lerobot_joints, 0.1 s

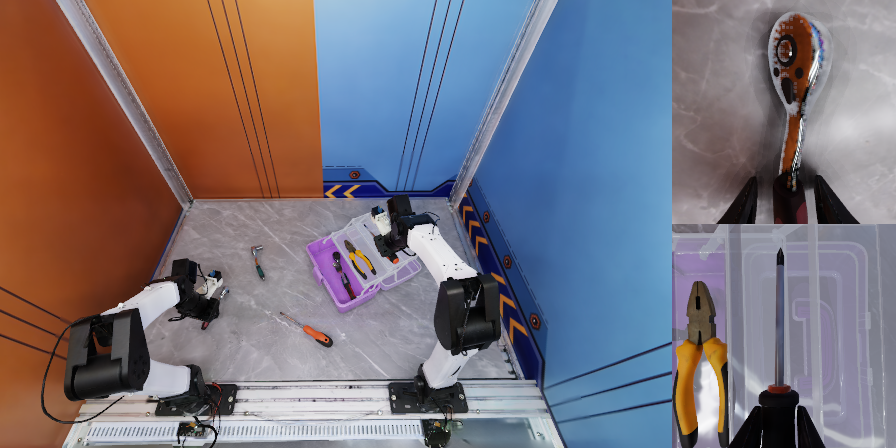R joints 10 98 80 -47 -6 -15, 400 -221 144, 40 17 -90, 43 -90 2, 25. L joints 10 82 39 -38 4 25, 238 338 14, 16 -4 -99, -26 -97 0, 41. Camera -131 -65 883, 65 0 -76, -1 -100 0
{"right_j1.pos": 9.7, "right_j2.pos": 98.0, "right_j3.pos": 79.7, "right_j4.pos": -47.2, "right_j5.pos": -5.9, "right_j6.pos": -14.8, "right_grip.pos": 27, "left_j1.pos": 10.4, "left_j2.pos": 82.4, "left_j3.pos": 38.8, "left_j4.pos": -37.8, "left_j5.pos": 4.2, "left_j6.pos": 25.2, "left_grip.pos": 44}

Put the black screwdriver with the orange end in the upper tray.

{"right_j1.pos": 9.4, "right_j2.pos": 97.7, "right_j3.pos": 77.9, "right_j4.pos": -41.5, "right_j5.pos": -9.6, "right_j6.pos": -16.1, "right_grip.pos": 0, "left_j1.pos": 10.6, "left_j2.pos": 82.4, "left_j3.pos": 38.3, "left_j4.pos": -37.3, "left_j5.pos": 5.0, "left_j6.pos": 25.3, "left_grip.pos": 44}
